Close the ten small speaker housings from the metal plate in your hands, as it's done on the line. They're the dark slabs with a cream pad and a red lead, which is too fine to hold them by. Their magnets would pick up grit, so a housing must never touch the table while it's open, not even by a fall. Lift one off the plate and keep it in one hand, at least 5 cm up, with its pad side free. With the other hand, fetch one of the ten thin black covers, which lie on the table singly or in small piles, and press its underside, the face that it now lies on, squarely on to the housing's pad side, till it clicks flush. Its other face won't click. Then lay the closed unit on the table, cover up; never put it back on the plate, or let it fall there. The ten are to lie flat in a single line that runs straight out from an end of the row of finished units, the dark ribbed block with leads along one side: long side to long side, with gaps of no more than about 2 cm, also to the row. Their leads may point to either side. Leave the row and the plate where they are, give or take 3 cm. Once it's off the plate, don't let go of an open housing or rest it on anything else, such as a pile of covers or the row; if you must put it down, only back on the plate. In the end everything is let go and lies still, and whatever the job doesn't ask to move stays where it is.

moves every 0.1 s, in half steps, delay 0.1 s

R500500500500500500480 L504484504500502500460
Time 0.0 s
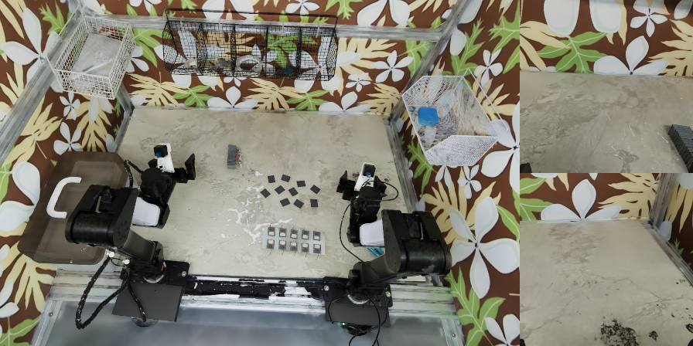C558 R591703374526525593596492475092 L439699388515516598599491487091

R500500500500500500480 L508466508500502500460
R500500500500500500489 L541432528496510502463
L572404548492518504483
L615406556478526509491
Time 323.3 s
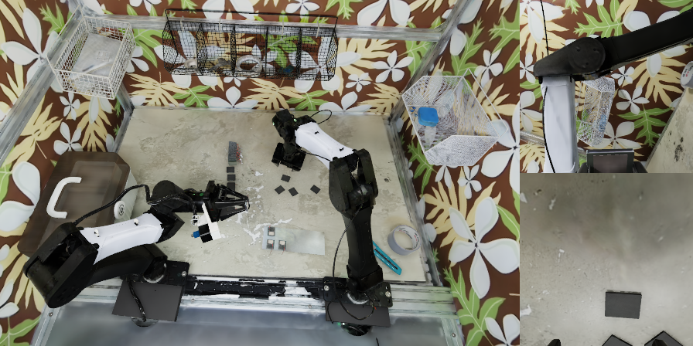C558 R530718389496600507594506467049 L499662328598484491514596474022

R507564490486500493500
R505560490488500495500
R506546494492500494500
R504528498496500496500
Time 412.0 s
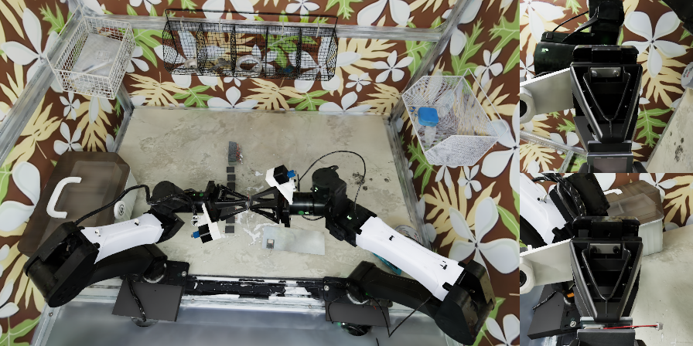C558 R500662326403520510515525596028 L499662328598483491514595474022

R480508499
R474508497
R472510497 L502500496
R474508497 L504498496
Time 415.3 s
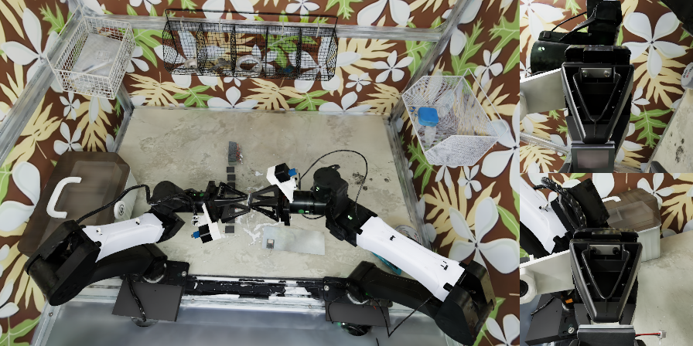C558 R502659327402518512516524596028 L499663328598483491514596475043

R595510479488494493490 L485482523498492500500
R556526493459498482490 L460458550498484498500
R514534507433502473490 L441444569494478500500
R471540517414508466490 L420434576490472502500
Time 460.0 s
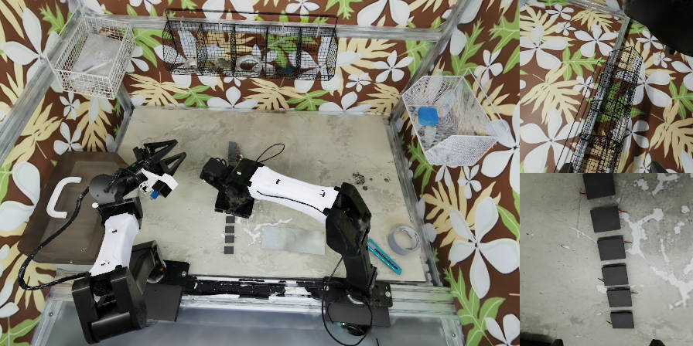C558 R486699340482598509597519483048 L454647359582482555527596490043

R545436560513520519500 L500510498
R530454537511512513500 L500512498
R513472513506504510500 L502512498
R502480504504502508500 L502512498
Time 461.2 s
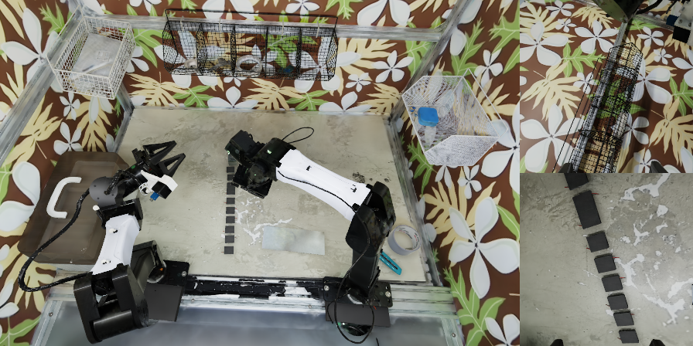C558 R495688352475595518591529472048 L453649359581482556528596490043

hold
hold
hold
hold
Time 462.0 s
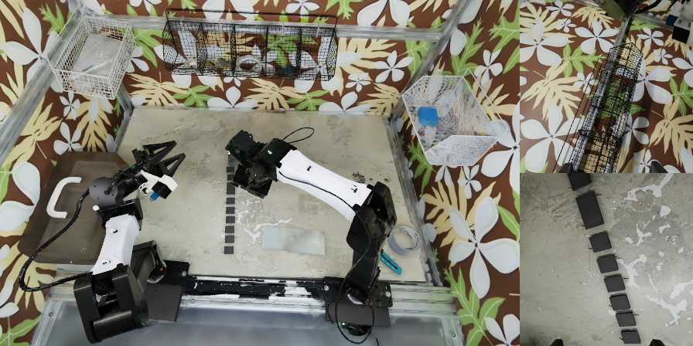C558 R495688352474595519591530472048 L453649359581482556528596490043

hold
hold
hold
hold
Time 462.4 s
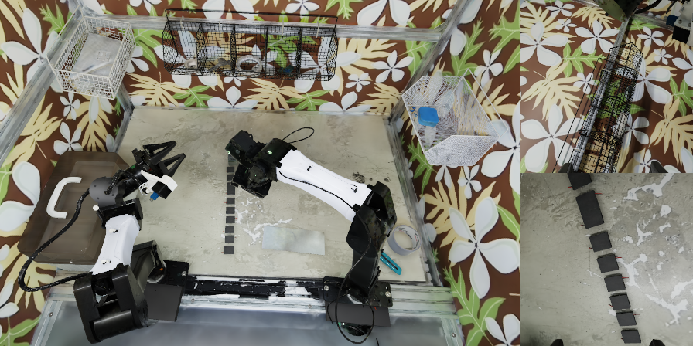C558 R495688352474595519591530472048 L453649359581482556528596490043

hold
hold
hold
hold
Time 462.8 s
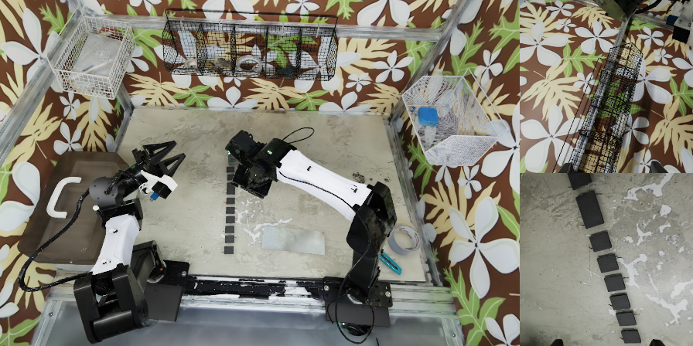C558 R495688352474595519591530472048 L453649359581482556528596490043

done
